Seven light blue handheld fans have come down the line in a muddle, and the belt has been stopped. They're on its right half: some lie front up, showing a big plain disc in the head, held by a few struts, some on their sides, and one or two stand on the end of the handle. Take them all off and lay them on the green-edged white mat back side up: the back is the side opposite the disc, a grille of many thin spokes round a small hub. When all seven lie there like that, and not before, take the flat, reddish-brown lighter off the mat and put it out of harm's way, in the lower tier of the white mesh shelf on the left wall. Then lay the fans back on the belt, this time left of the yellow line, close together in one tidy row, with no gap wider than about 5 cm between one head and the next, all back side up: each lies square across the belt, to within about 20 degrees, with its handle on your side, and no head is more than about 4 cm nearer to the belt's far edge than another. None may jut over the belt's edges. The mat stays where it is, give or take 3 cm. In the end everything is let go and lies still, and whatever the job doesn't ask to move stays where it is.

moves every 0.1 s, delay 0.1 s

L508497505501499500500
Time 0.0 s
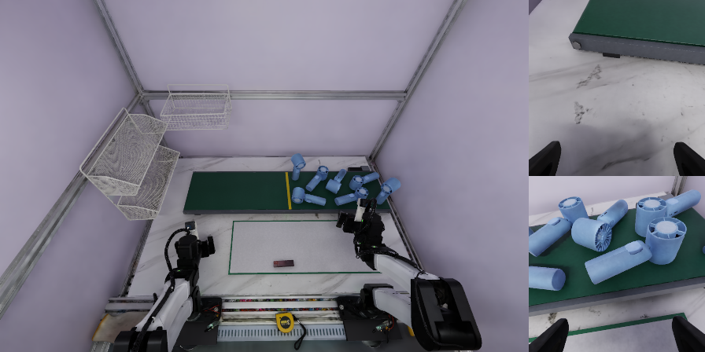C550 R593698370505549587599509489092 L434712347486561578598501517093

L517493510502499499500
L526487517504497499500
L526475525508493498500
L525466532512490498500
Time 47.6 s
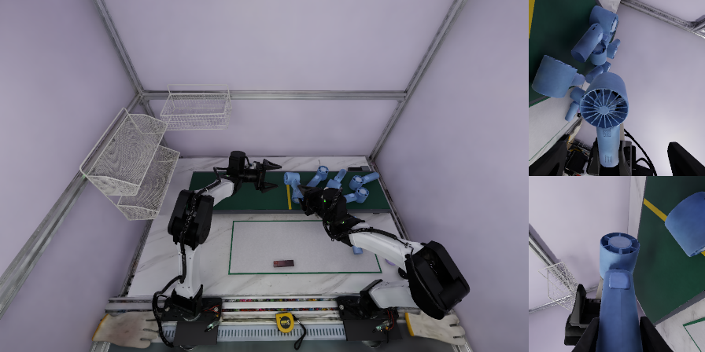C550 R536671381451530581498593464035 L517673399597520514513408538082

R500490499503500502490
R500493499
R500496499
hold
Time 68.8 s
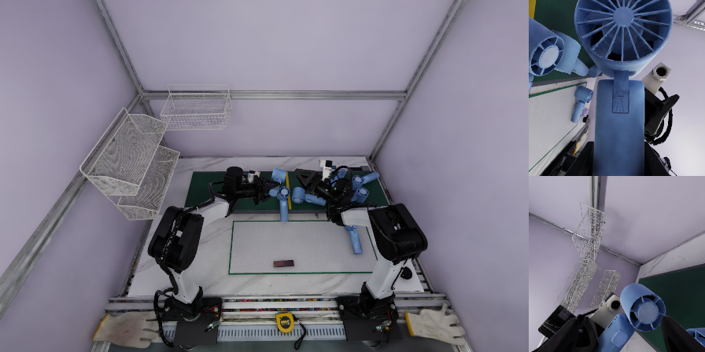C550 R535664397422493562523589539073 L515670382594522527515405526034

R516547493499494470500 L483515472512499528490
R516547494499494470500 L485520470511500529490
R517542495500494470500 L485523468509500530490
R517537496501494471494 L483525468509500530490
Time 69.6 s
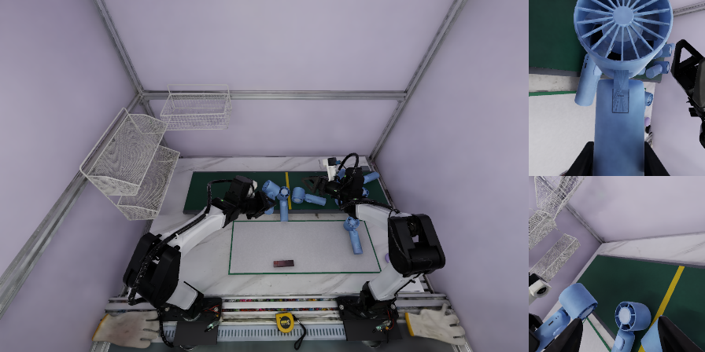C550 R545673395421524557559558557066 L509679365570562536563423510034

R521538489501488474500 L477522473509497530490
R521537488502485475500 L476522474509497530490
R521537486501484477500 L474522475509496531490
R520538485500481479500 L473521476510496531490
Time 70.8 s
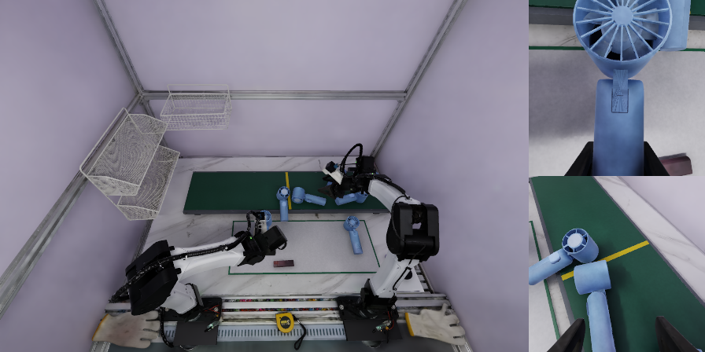C550 R564685397428558538542494590062 L501702339511584553599490496034

R506533475489487496500 L478523506507493509490
R504528477487491499500 L483512506506495506490
R501529480487493499500 L484511505505496506490
R500531482486495500500 L485511505504496506490
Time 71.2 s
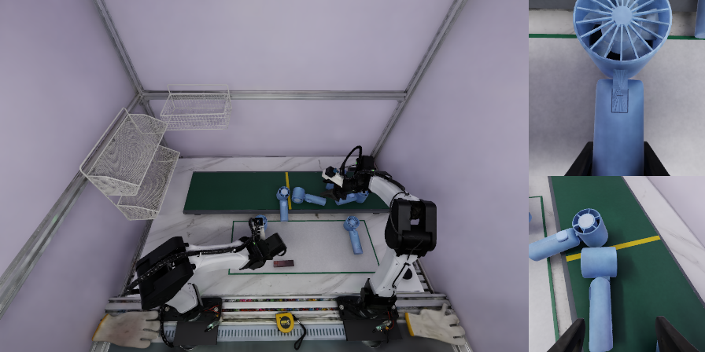C550 R565688395428562531530487595062 L498709340504583555600495500034

R499533483486495500500 L483514504504496506490
R499533483485496499500 L482515503503497507490
R499530484485497500500 L481511502503497506490
R500526483485498500500 L483510503503497506490
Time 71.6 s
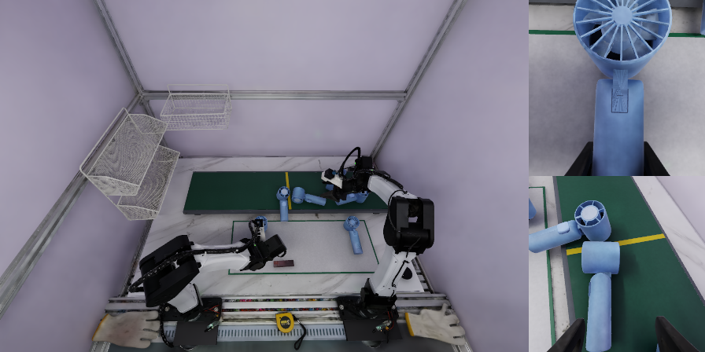C550 R565690395428563529526485596062 L499712340505583556600495500034

R500524483485499501500 L483510502503497506490
R499524482484500502500 L483510502503497507490
R499524482484500502500 L482509502502497507490
R499524482484500502500 L482508502502497507490
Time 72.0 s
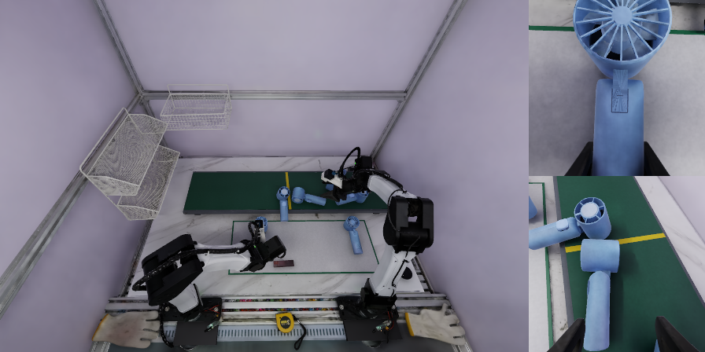C550 R565691395428564529525485596062 L499714340505583556600494500034

R499522483485500502500 L481507502503497507490
R499514485488500502500 L480507501502497508490
R499506488492500501500 L480506501502497508490
R499501491495500501500 L480505501502497508490
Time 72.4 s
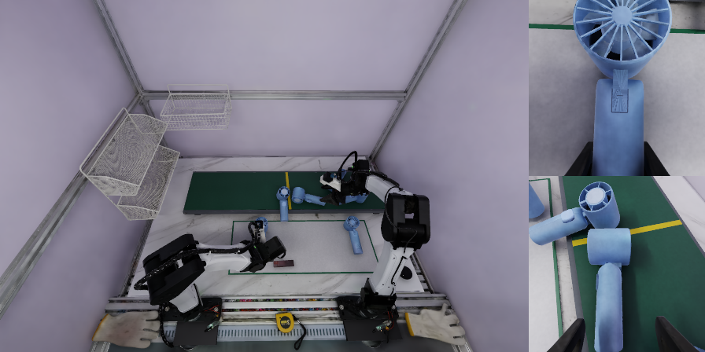C550 R565696392428566522525495597062 L499715340506582556600493500034

R499500495 L481504501502497508490
R499499497 L481504501502497508490
L482504501502497507490
L485503501501498506490
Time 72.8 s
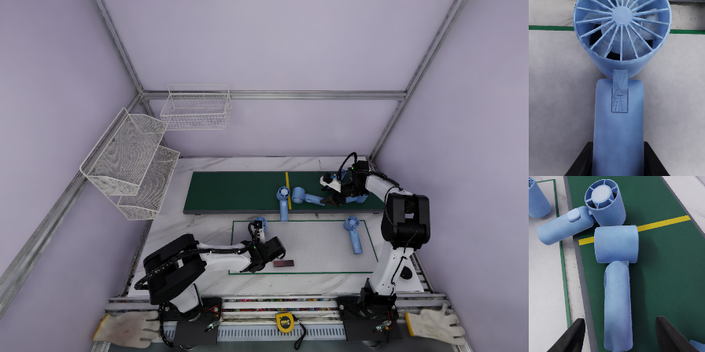C550 R565697391428566520525498597062 L498715340503582558600496501034

L490502500500498504490
L495500500
hold
hold
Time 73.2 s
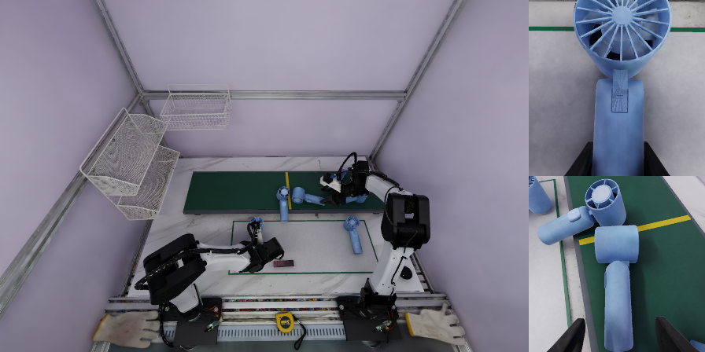C550 R565697390428566519525499597062 L494716340498581558600500502034

hold
L502500501
L502499501
L502499501
L502499501
L502499501
L502499501
L502499501
L503499500
L503499500
L503499500
L503499500
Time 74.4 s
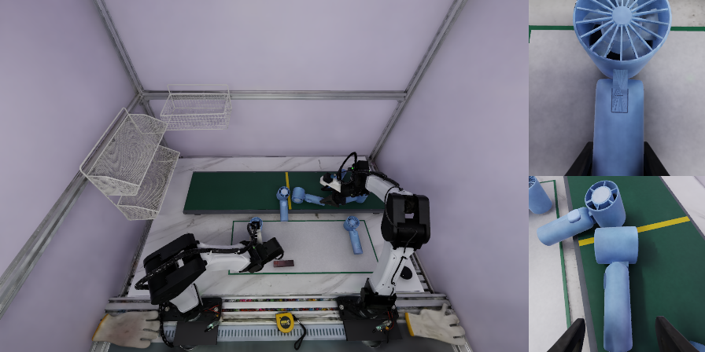C550 R565697391427566520525498597062 L494716340498582558600501503034

L502499500
R493506502 L502499500500501499531
R485511504 L503498500500501499531
R475519507499500501500 L502497499500501500521
R469526509 L500497497
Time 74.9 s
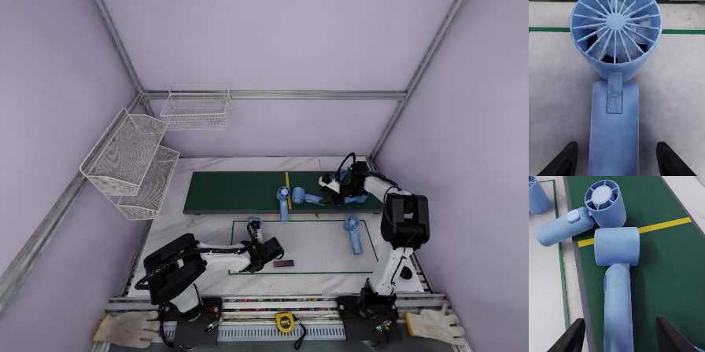C550 R563698391427565520524497597062 L495716341499581558600500503063

R473528510 L498488493
R480531510497502500500 L496478490
R490524509497503499500 L496465488
R496518508498503499500 L495458485498500501500
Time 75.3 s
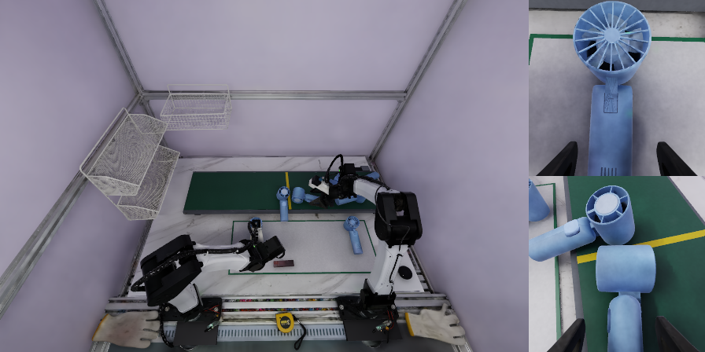C550 R554703392425564518522498597062 L496711341500581559600498503063

R499514506498503498500 L492462484497499502500
R500515504498502498500 L487466486491495501500
R501515502497502498500 L485469489485491499500
R501515501497501498500 L486476493480488496500
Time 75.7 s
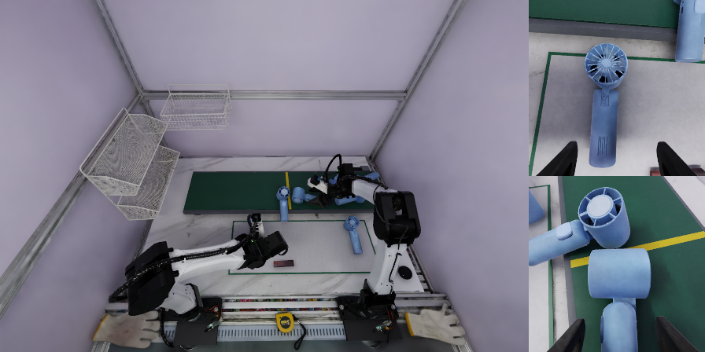C550 R553703393425563520523497597062 L498698340503580560600494504063

R501515501497501498500 L486485494477487494500
R501515501497501497500 L486496492475487493500
R501513501497501498500 L489502490473488492500
R501508501498501498460 L493505491473488491506
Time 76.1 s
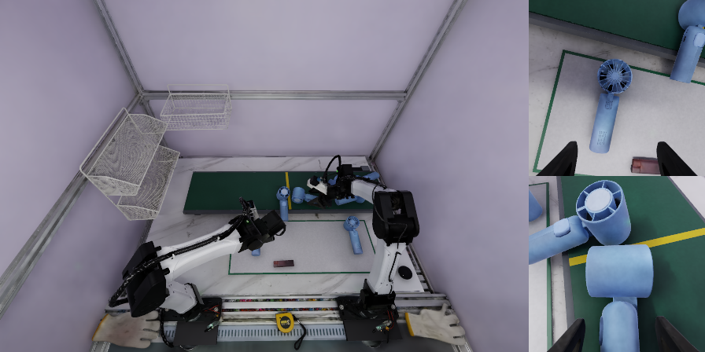C550 R553705393426564519524499597062 L495687344502587548596485522063

R501503502500501498460 L496506491473488490506
R501500502501501499475 L498505491473488489507
R501500502500501499488 L499504492473488488500
R501500501500500499488 L500503492473488487506
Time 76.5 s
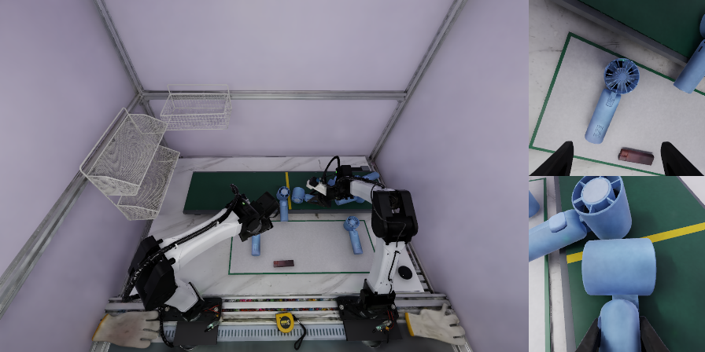C550 R553707393426565519524500597031 L494685347506595532590481540071

R501500501500500499488 L501502491473488487500
R502489501 L502502490473488486506
R503477500 L503501491473487486500
R503463497502500498490 L503500490475488486505
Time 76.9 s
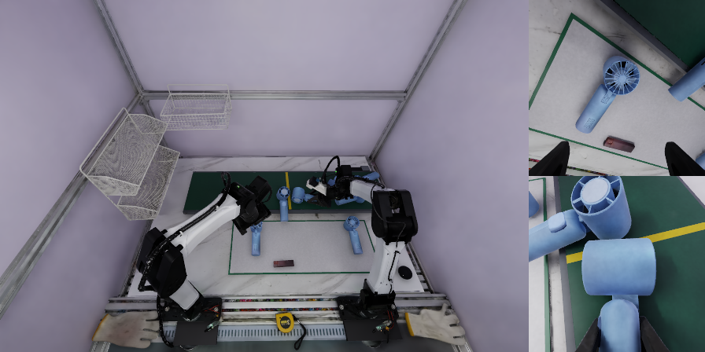C550 R553707393427566518525500597031 L493684351515598516580479556078

R501450494504500498490 L504500489476489487500
R499442493507499498490 L504499487478491488500
R491437489514499495490 L504498489477490488500
R484440484518499491490 L504497491476489487500
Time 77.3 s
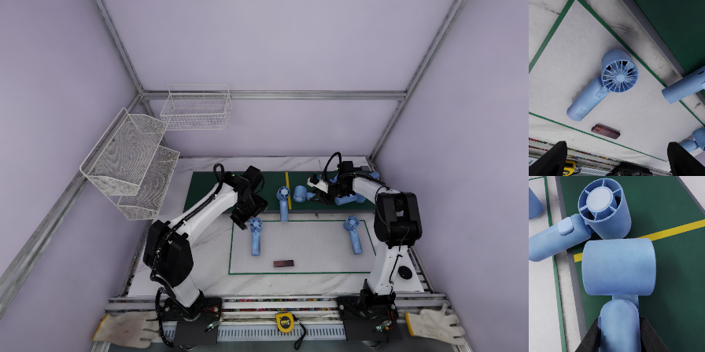C550 R554700392431570519526499597031 L493683354524597504569480569082

R480451477520499488490 L504496492474487485500
R480461478521500487490 L505495492473486484500
R483470483522502486490 L506494490473486484500
R486474488524503485490 L507493490473486484500
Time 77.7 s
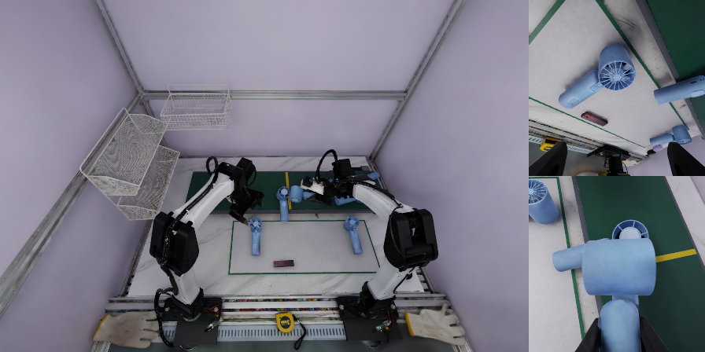C550 R548688384439575527521482596031 L492682358533594495558484579082

R486474491525504485490 L507492490472486483500
R485471492527504486490 L507491491472485482500
R485471494528504486490 L508490492471484482500
R486471495528504487490 L509489492471484482500
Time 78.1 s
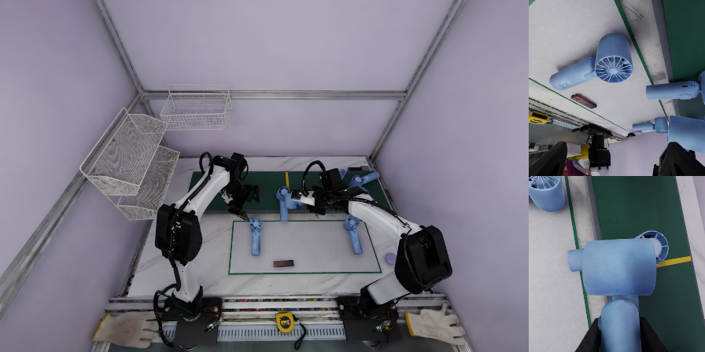C550 R541687374455580541513461591031 L491681362547587485542493590082

R486472496529505487490 L511488493471484481500
R486472497529506487490 L511487493471484481500
R486473497530506488490 L515491490474486483500
R486472498530506489490 L519495487477489485500
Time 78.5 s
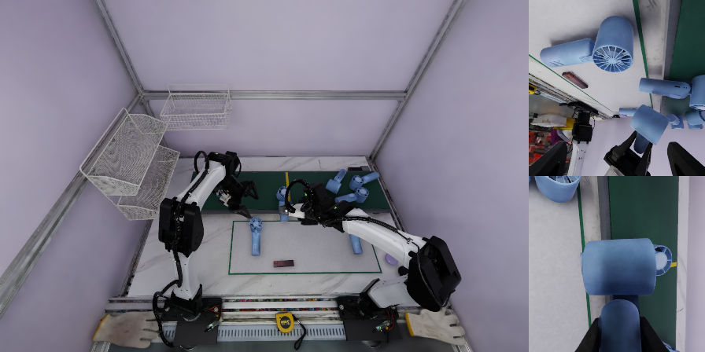C550 R534686366469578555500442582031 L492680365560577479528505596082

R487474498530507490490 L517495485482492488500
R487473498530507490490 L514497485485495490500
R486474498531507490490 L511498485487497492500
R486477497530507490490 L509497485488498493500
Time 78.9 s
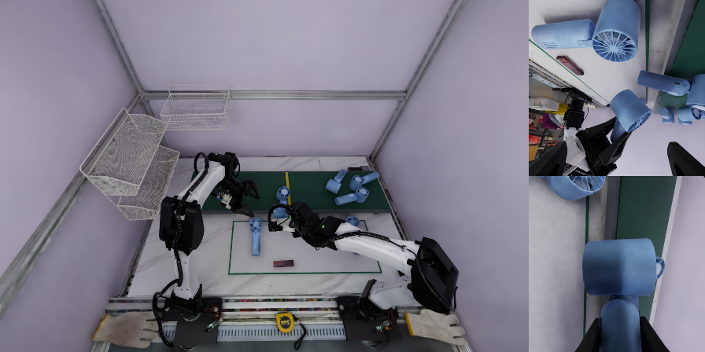C550 R528686360480569570487427567031 L494679366566572478522510597082

R486483497530507489490 L508498485488499493500
R488486497528507489490 L508498485488499493500
R493483502523507493490 L507498486489499494500
R495480503521507495490 L506498489491499495500
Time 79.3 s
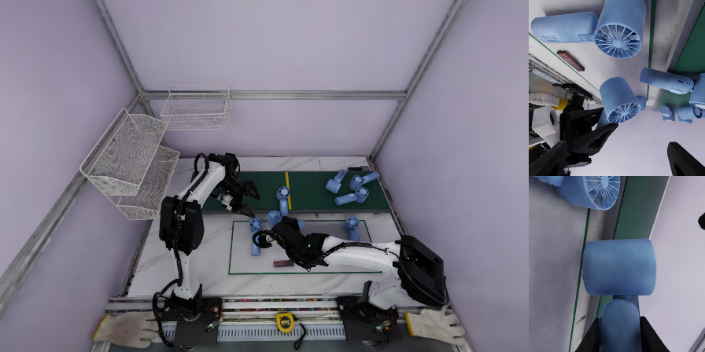C550 R522688354489555583473418550031 L495679364568569476521513597082

R495479502520507497490 L504498493494499497500
R495482500519506497490 L502498496497500498500
R494484499516505497490 L501499498
R499484502514505499490
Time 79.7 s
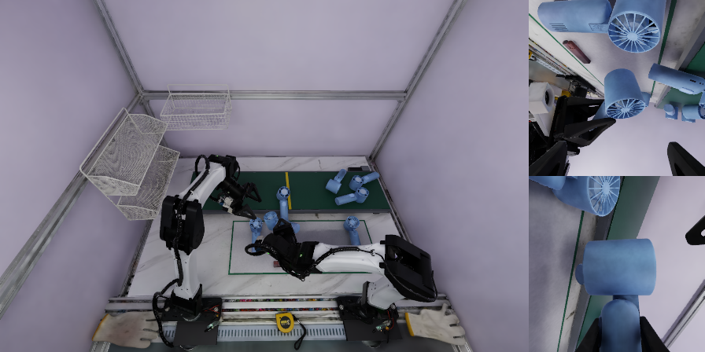C550 R519688352494544590467414540031 L496679362571565472521519596082

R500483503513505499490
R499484502512505499490
R497486500512505499490
R497487499512504498490
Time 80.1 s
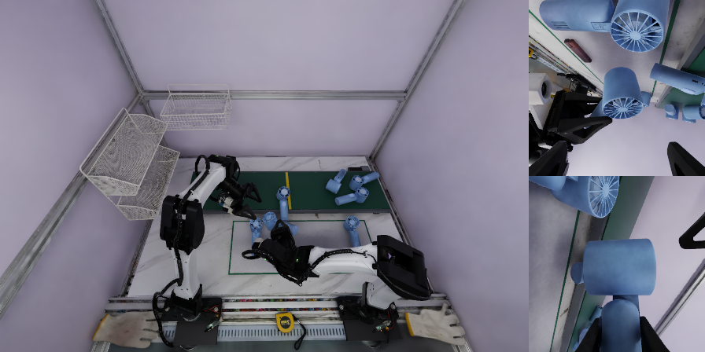C550 R518688351496538593463413534031 L496679362571564471521520596082

R498485501511504500490
R500483503509505502490
R502483504508505503490
R503485504507505503490
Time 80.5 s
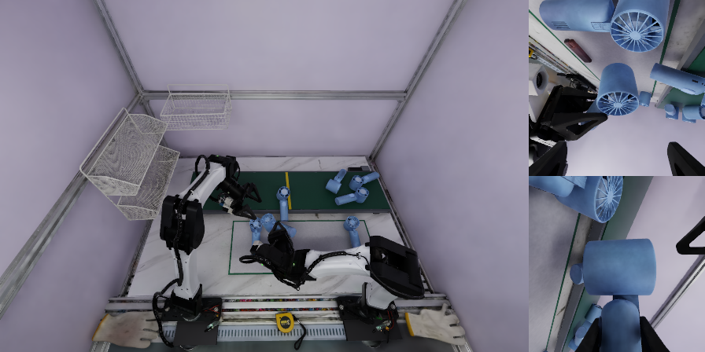C550 R516688350497534594460413530031 L496679362571564471521520596082

R502485504506504503490
R501485504506504503490
R501487504505503503490
R500489503504502503490
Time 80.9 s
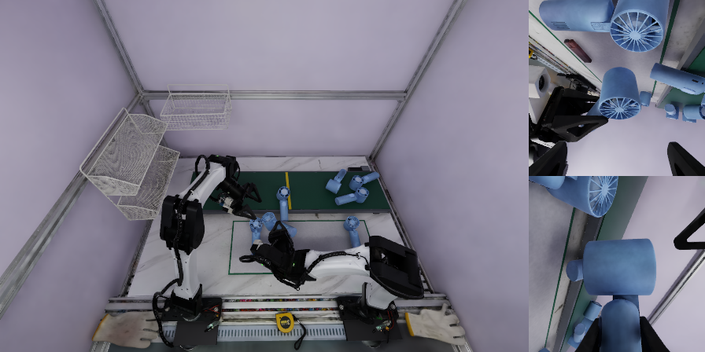C550 R517687350499531595461412528031 L496679362571564471521519596082

R499492502502501502490
R499494501
R499496501
R499497500
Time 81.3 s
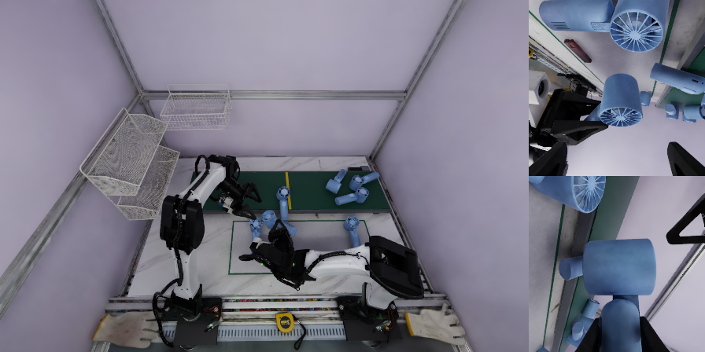C550 R517685351500528596463411526031 L496679362571564471521519596082

hold
hold
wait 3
L508505498500500499505
L516511496501500498505
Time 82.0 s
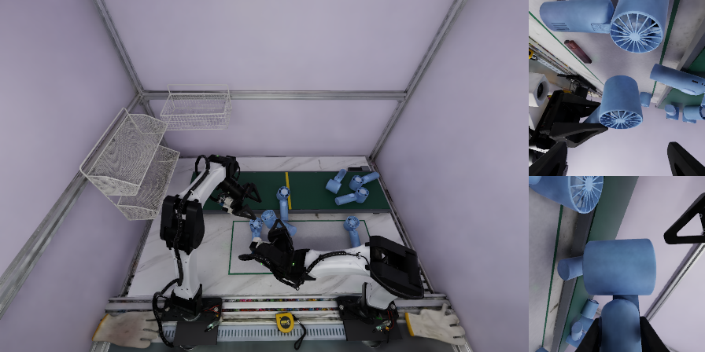C550 R517684351500528596463411526031 L496679362571565471521519596083

L522516494
L523515495501499497500
L520508499502498496500
L517504501503497496500
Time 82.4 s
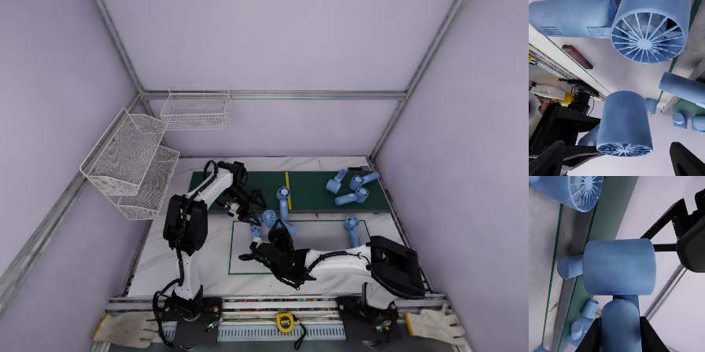C550 R517684351500528596463411526031 L501686359569565468524521595086

L512499502502497496500
L511496501502497496500
L510494501502497495500
L510495499501497496500
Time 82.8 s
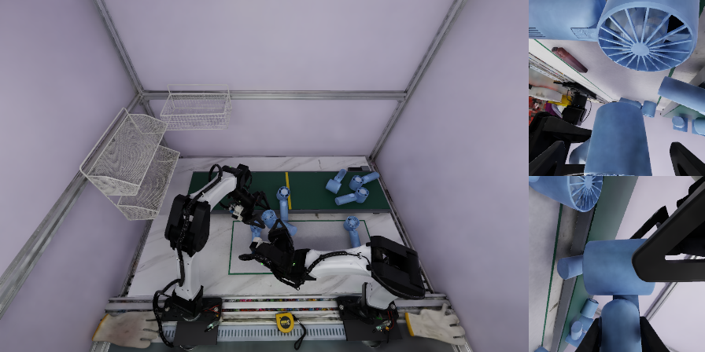C550 R517684351500528596463411526031 L505690359569565470523520595086

L510494498501498496500
L511492498502498495500
L508491499502498495500
L506490499502498495500
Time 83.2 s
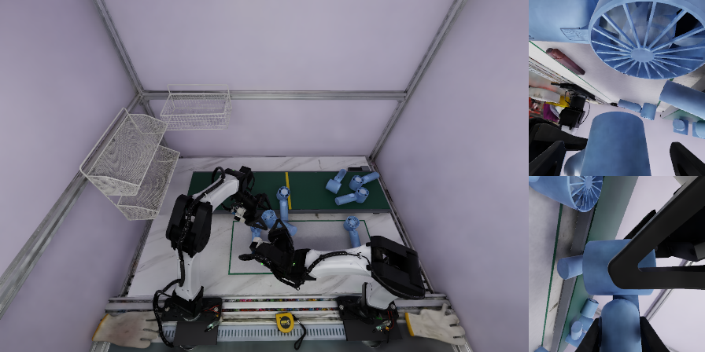C550 R517684351500528596463411526031 L507692358569565470523520595086

L506488500502498495500
L505487500502498495500
L505486499501499495500
L504486499501499496500
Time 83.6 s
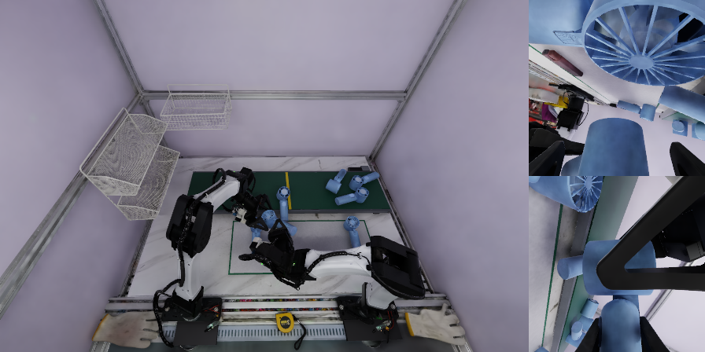C550 R517684351500528596463411526031 L507693358570565470522520596086

L504485499501499496500
L504485499501499496500
L503485499501499496500
L503486500501499496460
L502490500501499497460
L501495500501499498471
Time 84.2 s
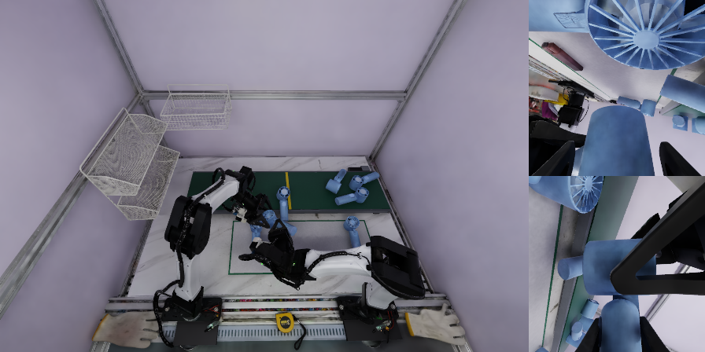C550 R517684351500528596463411526031 L508690358571564471522519596060

L501498500500500499487
L501498500500500499487
L501498501500500499487
hold
L501498501
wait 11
R500501500500500500523
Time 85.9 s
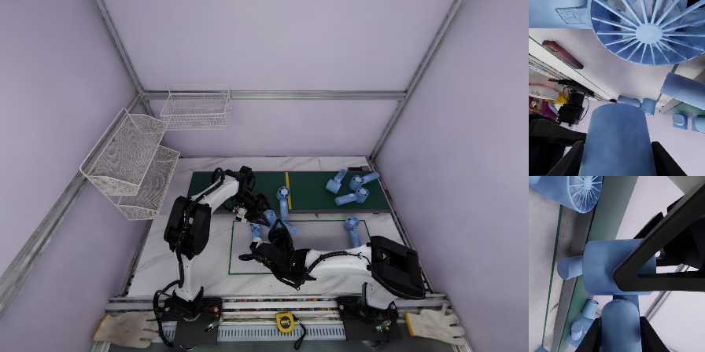C550 R517684351500528596463411526031 L508690358572564471522518596053

R500501499500500500523
R500501498500500500516
R501501497 L498504499
R501497486 L489508500504501505490
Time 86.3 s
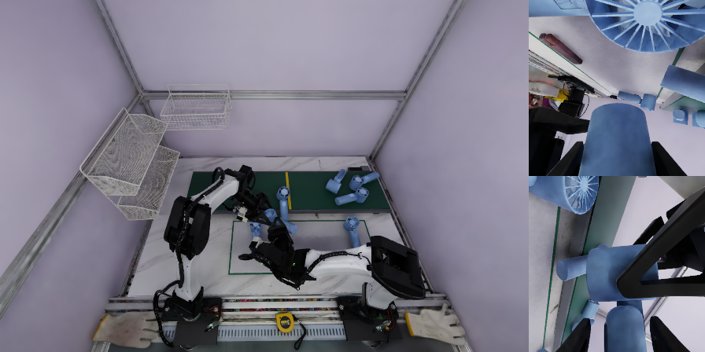C550 R517684351499528596465410526052 L509688358573562471523518596053

R501494476 L480510501508503508490
R504493472496498492500 L469509503513508511490
R510494474493498487500 L460508503516512514490
R518497484488497480506 L456506505517516515490
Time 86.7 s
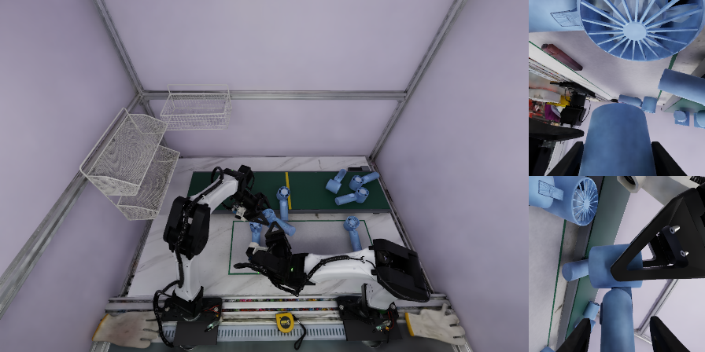C550 R514681344496530595465410527052 L506689359570565472525513596053

R520503489485495475506 L457504506518520515490
R521509495482493472514 L459506505516523515490
R520512499480492471511 L459511503514524516490
R519514511479491470516 L459517502511525517490
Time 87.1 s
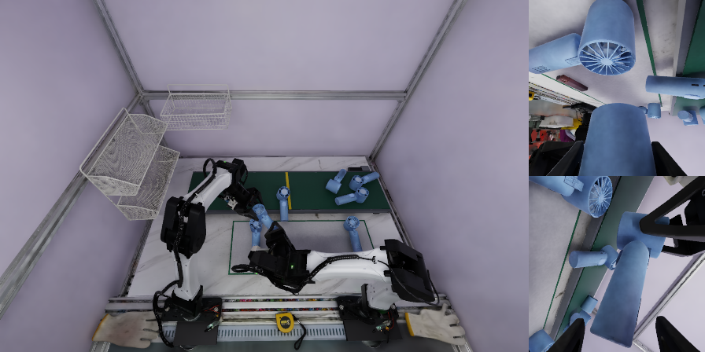C550 R515678342497541591452419535065 L497686363561576477539497592053

R518513519478490470511 L459521502509525517490
R515514528478489473509 L461520501508524516490
R510516532479488475500 L463519501507522516490
R507520531480487476500 L466517499506520515490
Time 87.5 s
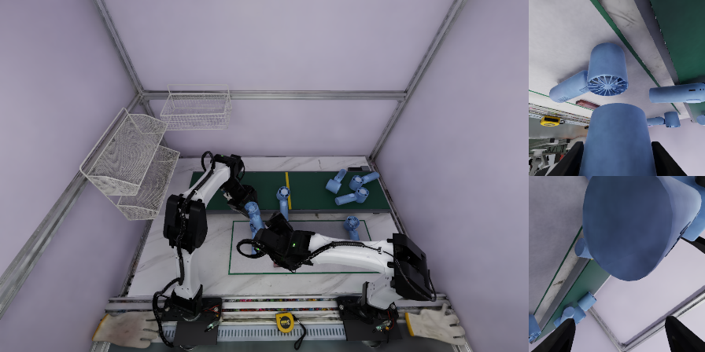C550 R519677351503555583439435545080 L490687365549584476557490581053

R503525532481487477500 L468518500505519514490
R502526532482487479500 L468520500504518514490
R502525534482488481500 L467521500504517514490
R503522523485490485500 L471519499503514513490
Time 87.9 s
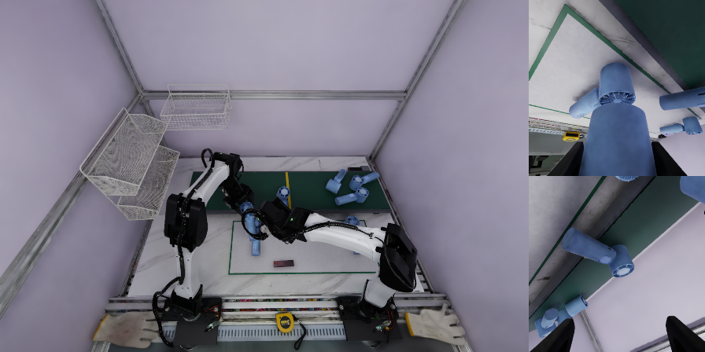C550 R519679365506565576429450549081 L485689367540589476570487570053

R503522523485490485500 L472523497503514513490
R503523524485490485500 L473529495503515513490
R502524531484491485500 L472535493504515513490
R506524524485492486500 L474531494504513512490
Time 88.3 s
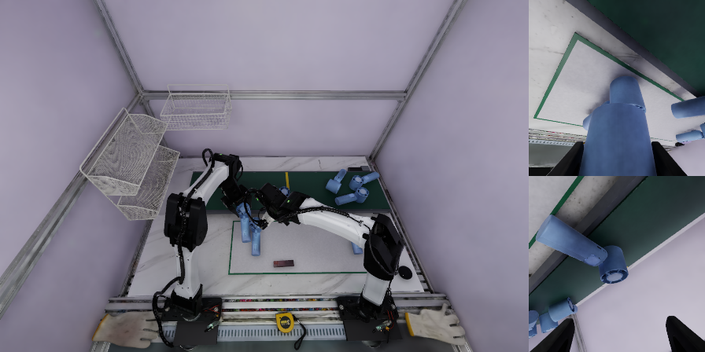C550 R518679377507571571423458549081 L481693366533591477578488562053

R508527516486492487500 L479530494504510510490
R508528509487492489500 L484527495504507508490
R507528508489493490500 L487527492503506508490
R508527508490494491500 L488523493503505508490
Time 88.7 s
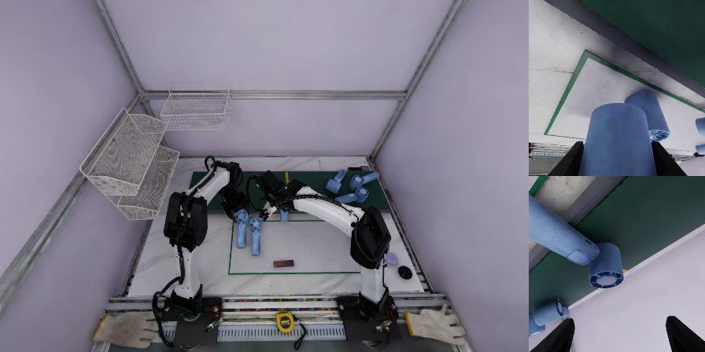C550 R519682385508574566420465549081 L479701364529592475582490557053

R507524502491495491500 L489518494504504507490
R504520498492495493500 L489515495504504507490
R503518495493496493500 L490513494503504507490
R504518494493496494500 L490512494503504507490
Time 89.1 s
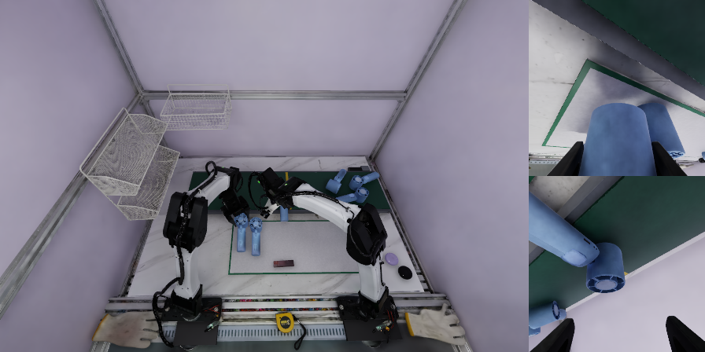C550 R520684388509576565419468549081 L478706363528593476582489556053

R504518494493497494500 L489512493502504508490
R505518494493497494500 L489512493501503508490
R505516495494497494500 L489511494501503508490
R504511496495498496500 L488510493501503508490
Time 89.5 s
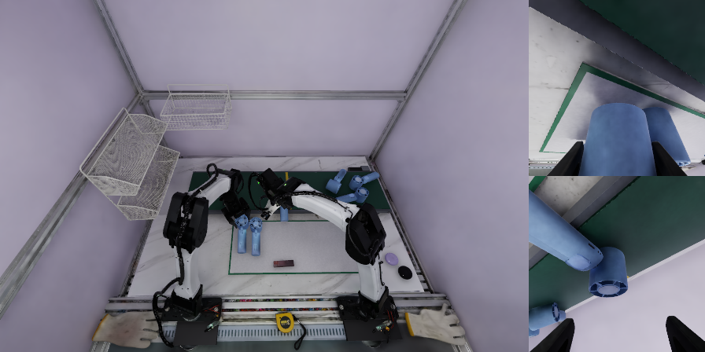C550 R520686387510577563417472548081 L479708363528593477583489555053

R503506498497499497500 L488509493501503508490
R502502499 L487508493501502508490
L488506494501502508490
L487505494501502508490
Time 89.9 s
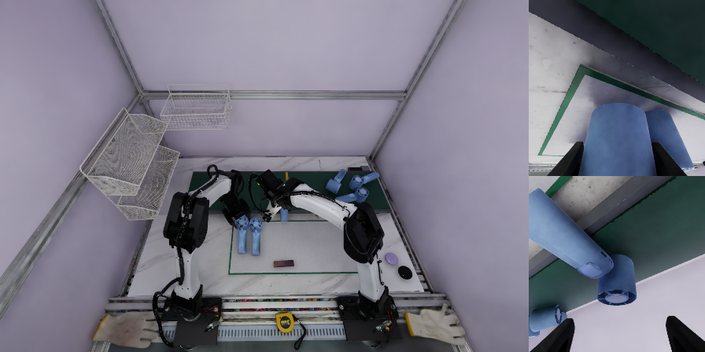C550 R521689386512579560415477548081 L479709362529593477583488555053

L487505494501502508490
L489504495500502507490
L491503497500502505490
L494503499500502504490
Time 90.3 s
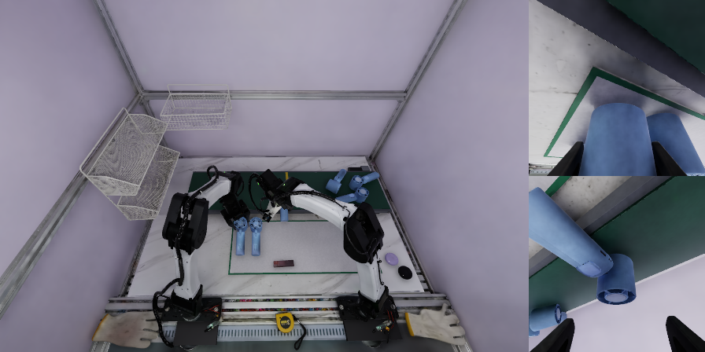C550 R521688387512579560415476548081 L477710361524594477584491554053

L496502498
L498501498
L499501497
L500501497
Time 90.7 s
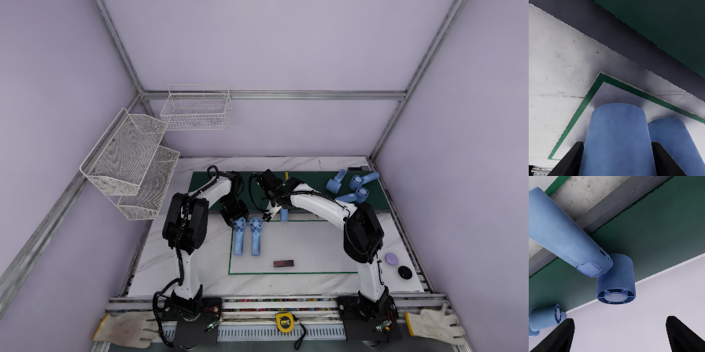C550 R521688387512579560415476547081 L476710361521595478584494554053

L500500497
L500500498
hold
hold
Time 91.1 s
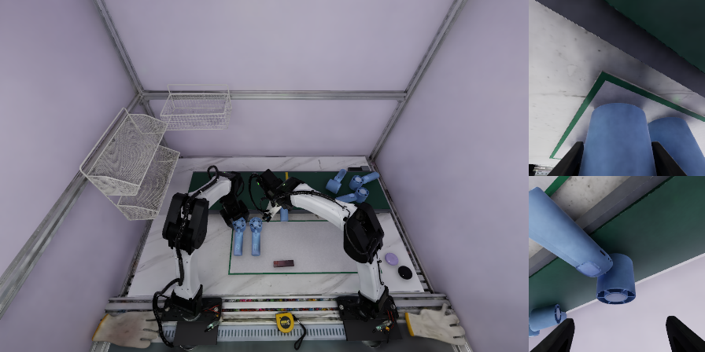C550 R521688387512579560415476547081 L476710361521595477585494553053

hold
hold
R503508506 L501500500500499499517
R505516512501499500500 L501499501500499499517
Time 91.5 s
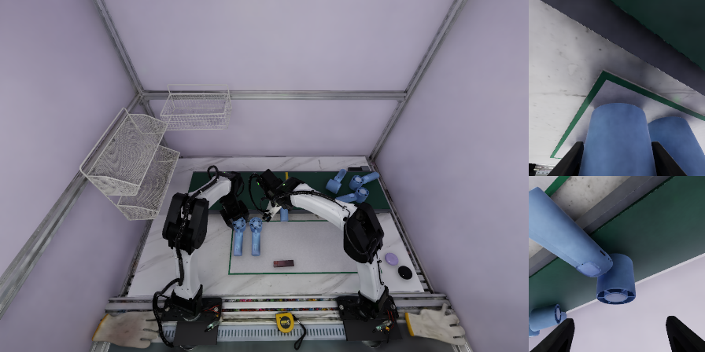C550 R521688387512579560415476548081 L476710361521595477585494553054

R507527520 L501498501500499499513
R508537524 L500497502
R505536523 L498485503
R501530519500497501500 L497473505
